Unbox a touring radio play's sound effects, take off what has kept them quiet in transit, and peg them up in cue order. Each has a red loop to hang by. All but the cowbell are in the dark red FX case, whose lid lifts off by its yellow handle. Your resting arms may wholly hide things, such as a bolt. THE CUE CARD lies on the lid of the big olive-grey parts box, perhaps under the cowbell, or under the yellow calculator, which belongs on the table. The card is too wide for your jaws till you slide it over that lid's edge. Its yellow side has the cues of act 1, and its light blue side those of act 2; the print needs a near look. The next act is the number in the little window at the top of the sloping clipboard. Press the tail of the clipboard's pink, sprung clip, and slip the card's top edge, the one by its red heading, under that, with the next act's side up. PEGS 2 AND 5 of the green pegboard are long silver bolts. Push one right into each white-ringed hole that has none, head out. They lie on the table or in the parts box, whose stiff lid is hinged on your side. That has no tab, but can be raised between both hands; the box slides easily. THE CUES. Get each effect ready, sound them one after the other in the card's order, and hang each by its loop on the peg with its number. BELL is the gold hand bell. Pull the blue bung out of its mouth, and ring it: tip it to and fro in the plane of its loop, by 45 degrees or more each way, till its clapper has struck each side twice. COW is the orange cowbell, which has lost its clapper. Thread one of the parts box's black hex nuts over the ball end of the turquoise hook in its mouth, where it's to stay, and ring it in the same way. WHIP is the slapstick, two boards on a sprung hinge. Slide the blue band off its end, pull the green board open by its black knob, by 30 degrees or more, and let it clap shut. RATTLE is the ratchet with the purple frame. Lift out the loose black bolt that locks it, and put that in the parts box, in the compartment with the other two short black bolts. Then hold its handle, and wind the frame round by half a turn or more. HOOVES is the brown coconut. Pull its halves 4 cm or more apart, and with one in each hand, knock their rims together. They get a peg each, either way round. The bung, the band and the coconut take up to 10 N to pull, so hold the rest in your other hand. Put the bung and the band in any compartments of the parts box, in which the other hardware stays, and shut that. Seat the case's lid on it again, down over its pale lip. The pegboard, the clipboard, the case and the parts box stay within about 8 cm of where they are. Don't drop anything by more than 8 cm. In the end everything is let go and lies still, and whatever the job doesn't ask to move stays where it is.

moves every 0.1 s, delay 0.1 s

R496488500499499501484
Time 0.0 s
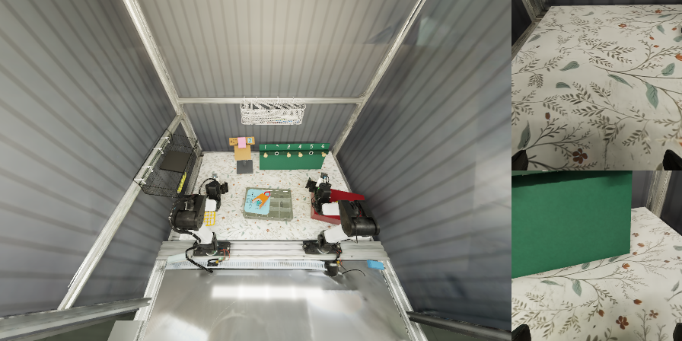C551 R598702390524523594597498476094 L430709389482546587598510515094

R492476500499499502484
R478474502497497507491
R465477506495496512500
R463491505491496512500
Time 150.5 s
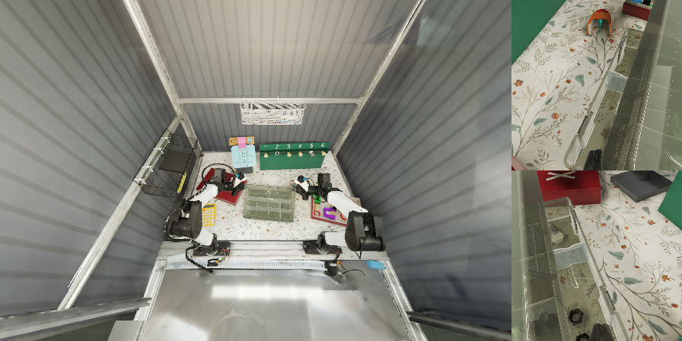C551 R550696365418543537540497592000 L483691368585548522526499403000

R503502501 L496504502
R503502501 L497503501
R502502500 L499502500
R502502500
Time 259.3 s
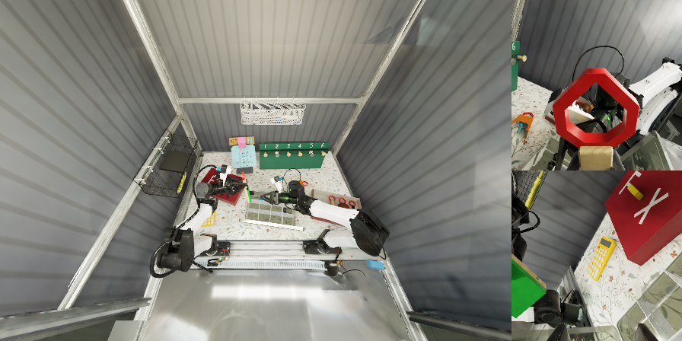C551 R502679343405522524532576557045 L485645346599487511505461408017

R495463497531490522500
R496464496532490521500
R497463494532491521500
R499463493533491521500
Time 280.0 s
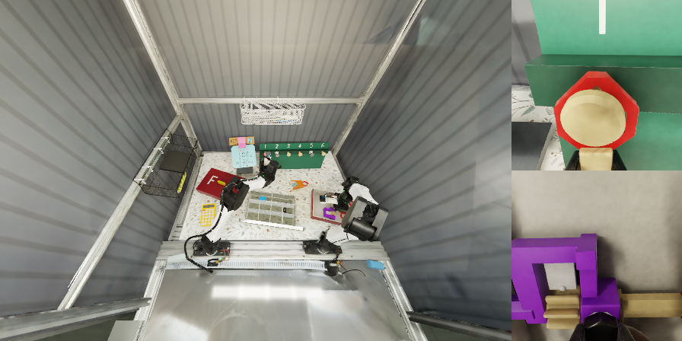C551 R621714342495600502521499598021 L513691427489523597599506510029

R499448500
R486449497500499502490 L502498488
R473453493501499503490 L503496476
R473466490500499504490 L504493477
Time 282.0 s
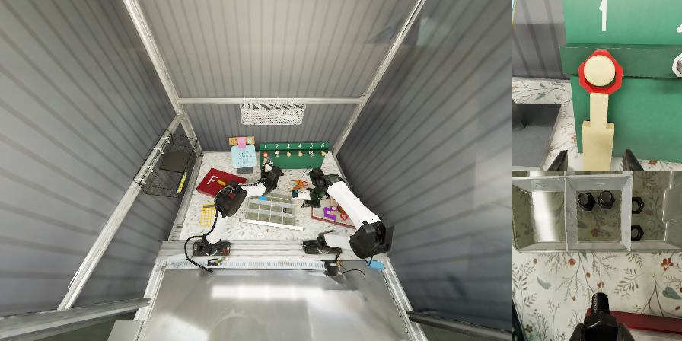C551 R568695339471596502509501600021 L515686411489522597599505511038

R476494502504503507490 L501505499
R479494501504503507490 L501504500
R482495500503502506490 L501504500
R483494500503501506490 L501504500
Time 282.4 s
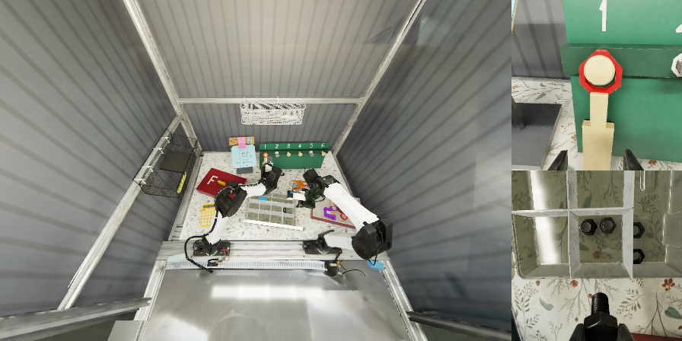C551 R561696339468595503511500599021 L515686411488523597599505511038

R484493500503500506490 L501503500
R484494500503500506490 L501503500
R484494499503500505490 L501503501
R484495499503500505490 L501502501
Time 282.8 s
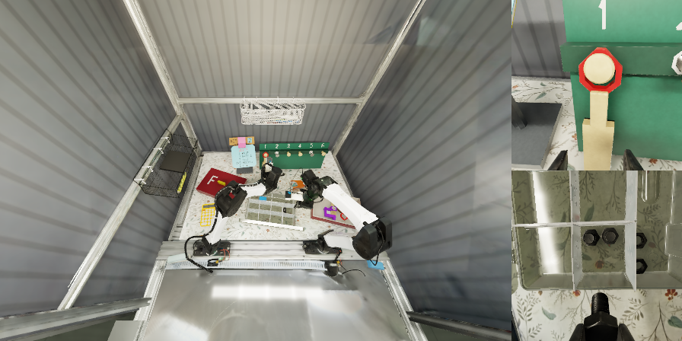C551 R558696338466594503511500599021 L515687411488523597599505511038

R487494500503500505490 L501502501
R491493500503500505490 L500502501
R493492501503500504490
R493492500502500504490 L501502501
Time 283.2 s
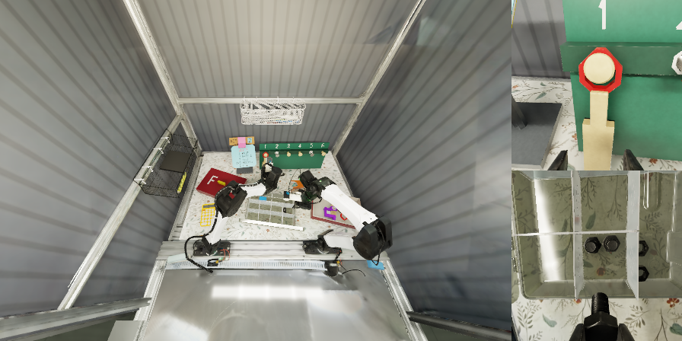C551 R556697338465594504511500599021 L515687411488523597599505511038

R493492500502500504490 L501502501
R493492500502500504490 L501502500
R494492500502499504490
R496493500502500503490 L501502500
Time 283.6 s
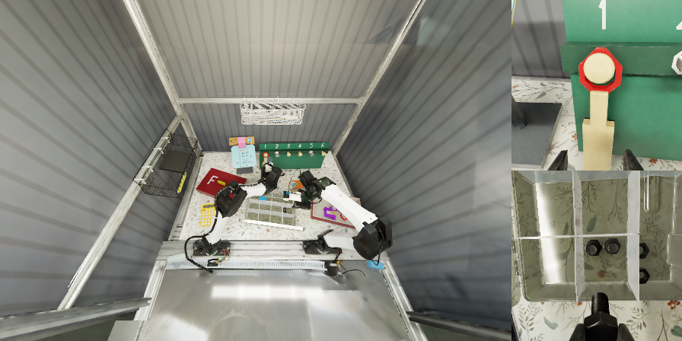C551 R555696338464593504511500599021 L515687411488523597599505511038

R497494501 L500502501
R498496501
R499498502
R500498502 L501502500
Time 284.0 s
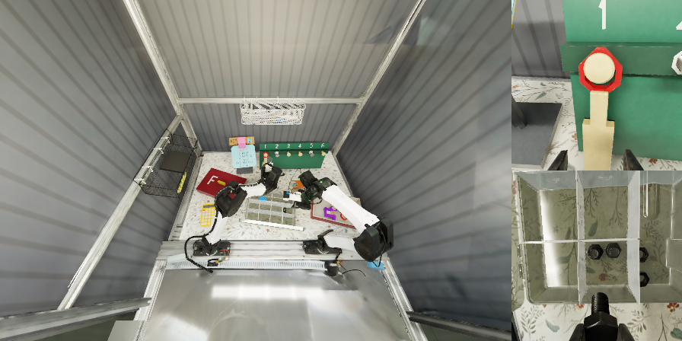C551 R554695338462592505511499599021 L515687411488523597599505511038

R500498502 L501502500
R500498502
R500498502
R500499502
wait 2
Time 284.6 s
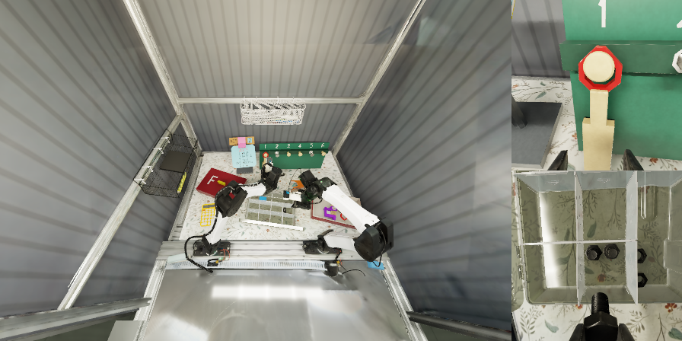C551 R554695338462592505511499599021 L515687411488523597599506511038

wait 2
R499510503500500493490
R497520505499500487490
R497529506498500484490
R500534508499501484490
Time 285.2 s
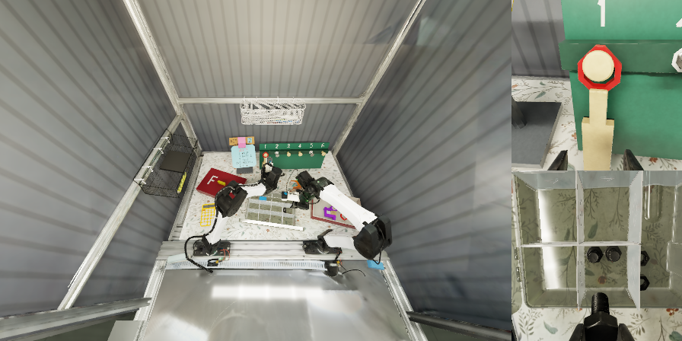C551 R553698338467594503509500600021 L515687411489523597599506510038

R504533507501502488490
R506532504501502492490
R508531500500502494490
R507526499499502495490
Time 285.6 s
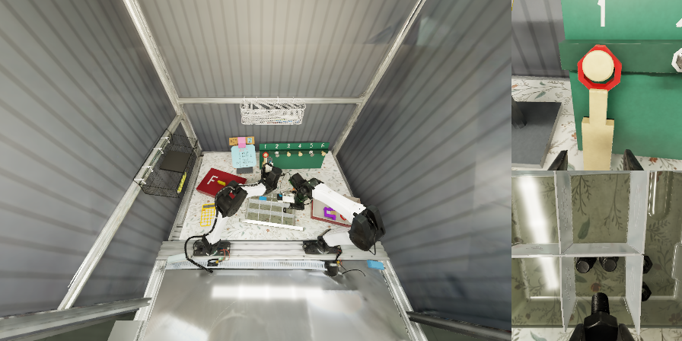C551 R552706340475597504509499600021 L515687411489523597599506510038

R506523499500501495490
R506521498499501495490
R507521496499501495490
R507521495498500495490
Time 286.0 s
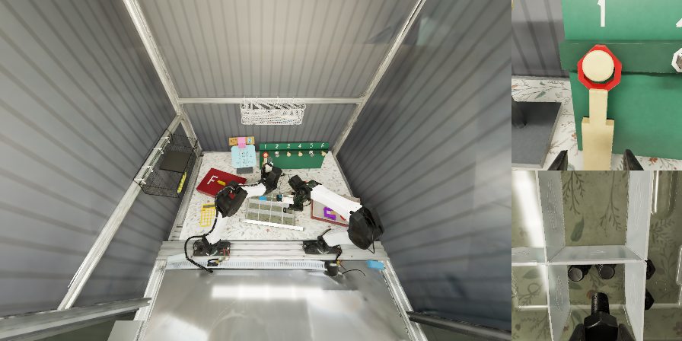C551 R552709341475597505510498599021 L515687411489523597599506510038

R507520495498500496490
R507520495498500496490
R507519495498500496490
R507516494498500496490
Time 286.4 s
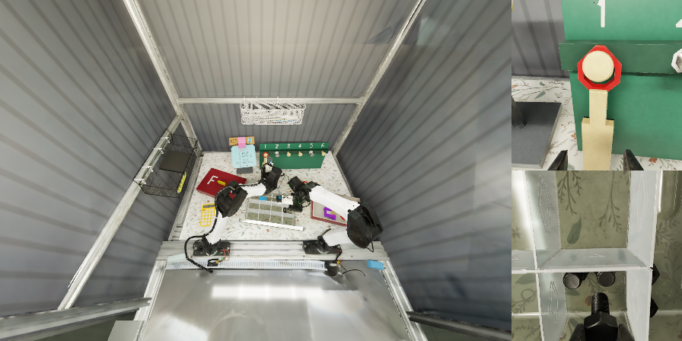C551 R552712341475597505511498599021 L515687411489523597599505510038

R507513494498500496490
R507511494498500495490
R508511493498500495490
R508511493497500495490
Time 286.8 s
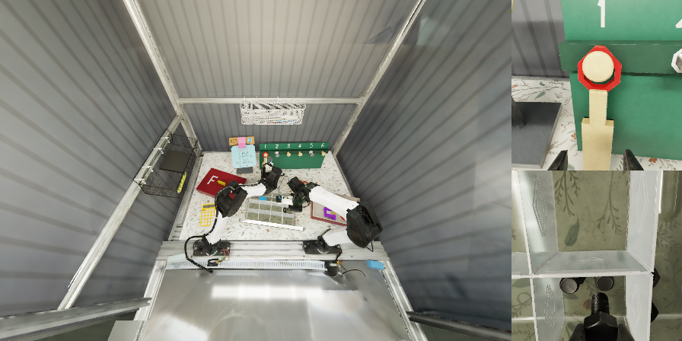C551 R552713342475597506511497599021 L515687411489523597599505510038

R508511493497500495490
R507509494498500496490
R505506495499500497490
R503503497
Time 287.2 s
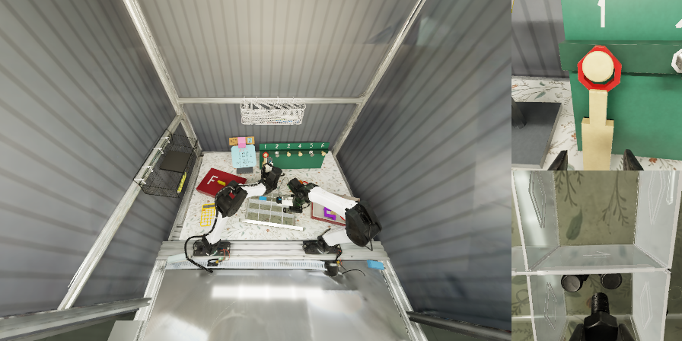C551 R553716340478598504510499599021 L515687411489523597599505510038

hold
hold
hold
hold
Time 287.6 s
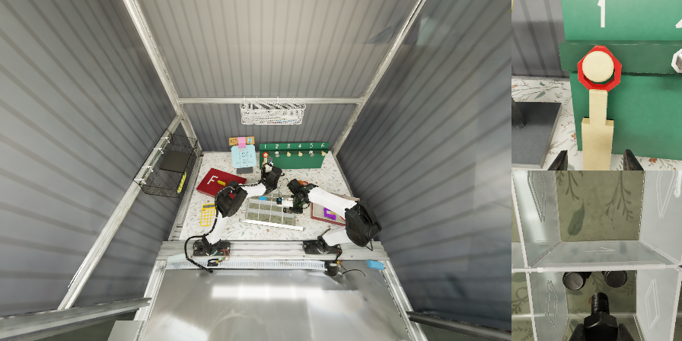C551 R554716340479598504510499599021 L515687411489523597599505510038

R500499500500500500514
R499499500500500500512
R499499500500500501511
hold
hold
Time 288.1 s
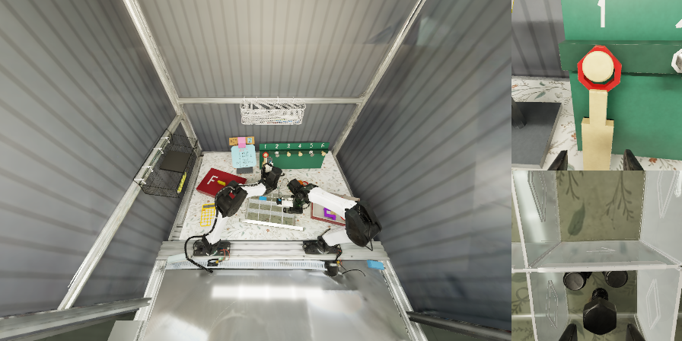C551 R554716340479598503511499599032 L515687411489523597599505510038

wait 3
R500484500
R500468500
R499453502
R499445501
R510454498498502498500
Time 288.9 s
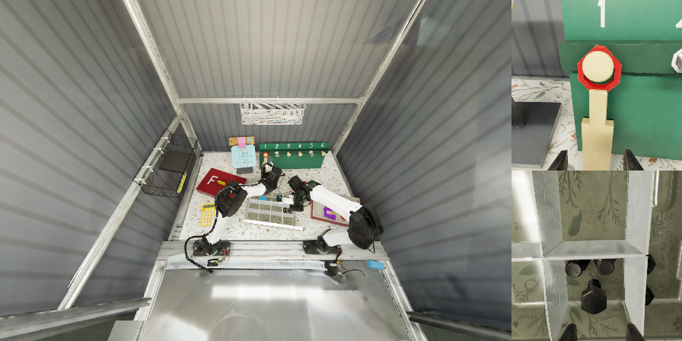C551 R553707342477597507511496599032 L515687411489523597599505510038

R521465495495504496500
R535482496494508495500
R544493500495510494500
R548500502496511494500
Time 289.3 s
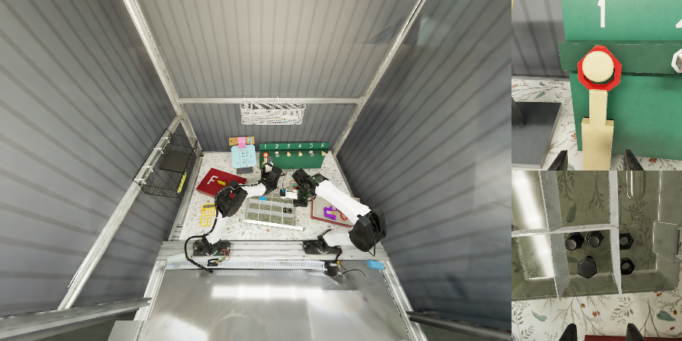C551 R558697343479598506517497598032 L515687411489523597599505510038

R535501501497506495500
R536504500497506495500
R539506500497506494500
R547508502496509493500
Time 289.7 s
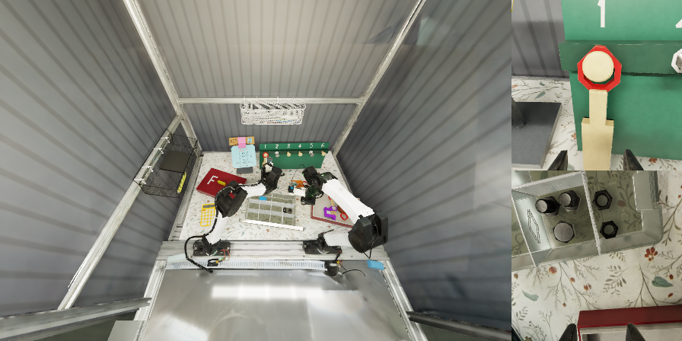C551 R571697345483598507530498595032 L515687411489523597599505510038

R538506501497506494500
R537507500497506494500
R539508500496506494500
R546509502495509494500
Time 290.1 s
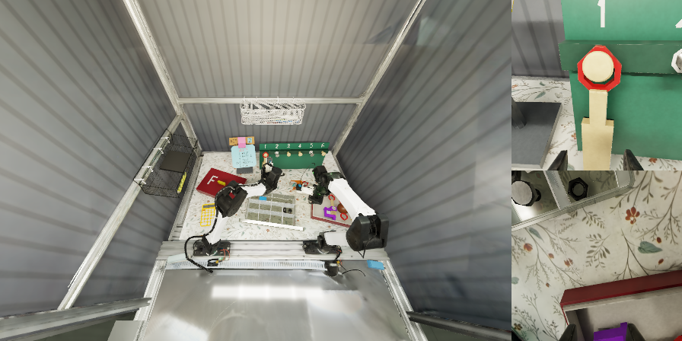C551 R582698346487599509539497592032 L515687411489523597599505510038

R537508502495506494500
R536508503495506494500
R539507505497506494500
R546506508497509494500
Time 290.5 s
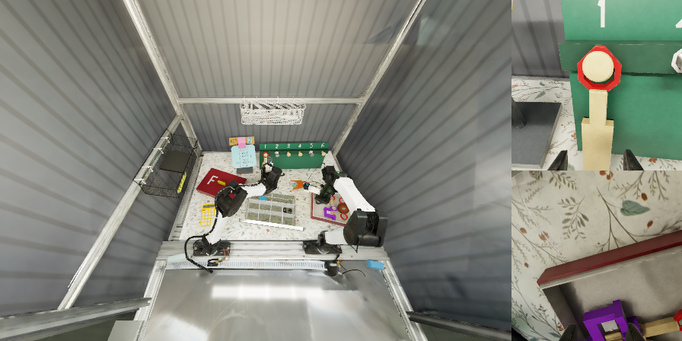C551 R595700346492600505550499587032 L515687411489523597599505510038

R538504508498507495500
R537502510499506495500
R536501510499506495500
R538502510499507494500
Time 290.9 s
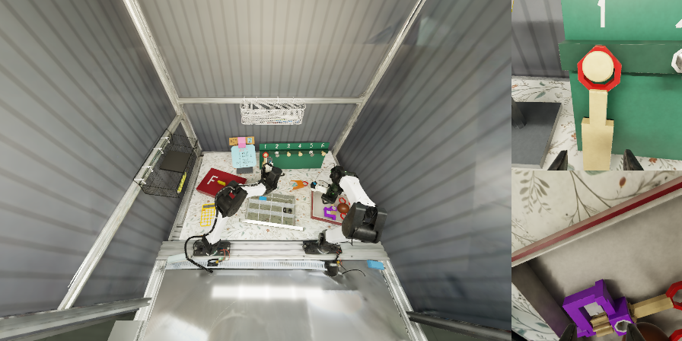C551 R604702347495600504558499581032 L515687411489523597599505510038

R534502509499505494500
R526501506499503495500
R523500506499503496500
R520499505499502497500
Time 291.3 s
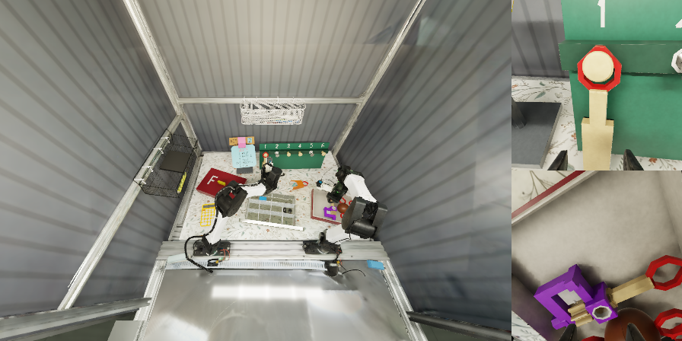C551 R613703349499600504564497577032 L515687411489523597599505510038

R519500505498502497500
R517500504498502497500
R516500504499502497500
R516500503499502497500
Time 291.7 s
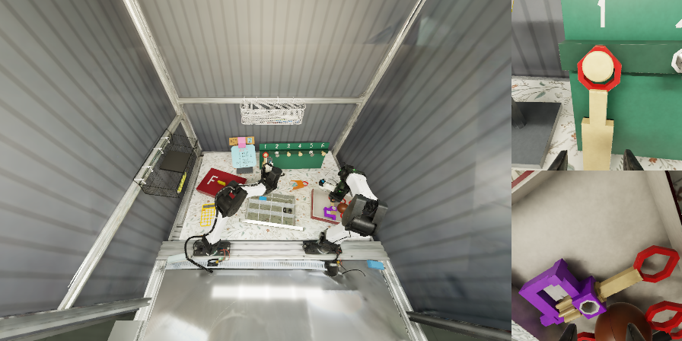C551 R617704350500600504566497575032 L515687411489523597599505510038

R516499503499502497500
R515499503498501497500
R512499503499520498500
R509499502501540498500
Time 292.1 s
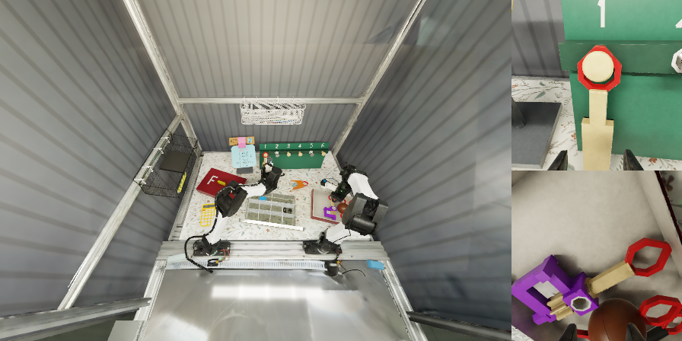C551 R619704350502600504569496572032 L515687411489523597599505510038

R507499501502557498500
R506499501503565498500
R506499501503570498500
R506499501503572498500
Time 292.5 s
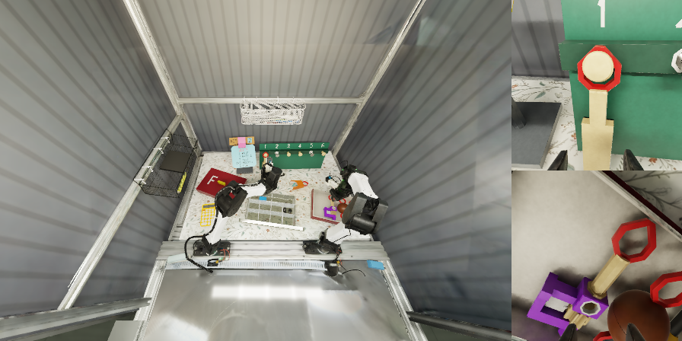C551 R618704350504600504595494532032 L515687411489523597599505510038

R506499501502553498500
R506499501501534498500
R506499501500518498500
R506499501499510498500
